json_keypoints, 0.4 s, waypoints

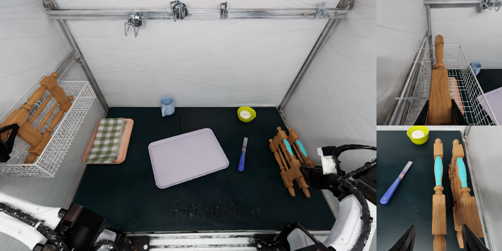R 221 -418 188, 76 1 -65, 1 -100 0, 58. L 229 530 449, 98 -1 -21, -1 -100 -2, 26. Camera -58 59 795, 64 -1 -77, -2 -100 0
{"right": {"points": [130.3, -419.1, 266.4, 221.1, -379.5, 188.2, 221.7, -457.4, 188.3]}, "left": {"points": [111.4, 531.4, 474.1, 228.4, 507.4, 448.2, 228.9, 553.3, 449.0]}}

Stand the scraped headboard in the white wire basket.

{"right": {"points": [136.4, -420.0, 252.7, 227.0, -380.2, 174.4, 227.7, -458.5, 174.5]}, "left": {"points": [111.6, 530.9, 472.3, 228.5, 500.3, 446.8, 229.2, 558.7, 446.7]}}
